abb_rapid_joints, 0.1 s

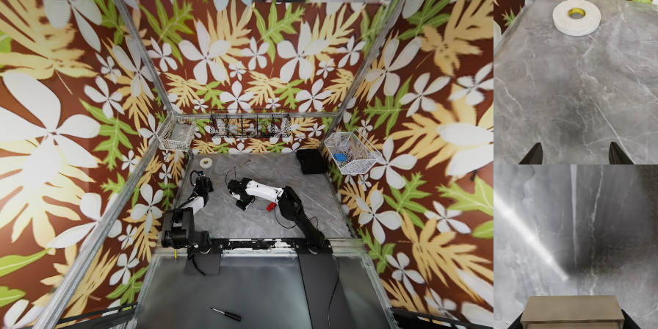R joints 58 133 113 -71 1 3, 232 77 55, 0 -2 -100, 82 -57 2, 63. L joints 4 80 31 12 -10 -7, 368 355 98, 77 21 -61, 26 -96 0, 51. Camera -138 52 922, 64 2 -77, 0 -100 -2
T_ROB_R: MoveAbsJ [58.1,132.5,113.3,-70.9,1.4,3.1], vmax, fine, tool0;
T_ROB_R: g_MoveTo 62.9;
T_ROB_L: MoveAbsJ [3.8,79.9,31.4,12.0,-10.0,-6.6], vmax, fine, tool0;
T_ROB_L: g_MoveTo 51.2;

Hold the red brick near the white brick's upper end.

T_ROB_R: MoveAbsJ [57.6,128.7,117.6,-78.1,1.1,11.9], vmax, fine, tool0;
T_ROB_R: g_MoveTo 22.5;
T_ROB_L: MoveAbsJ [-1.9,74.6,26.2,16.1,-9.1,-5.2], vmax, fine, tool0;
T_ROB_L: g_MoveTo 51.4;
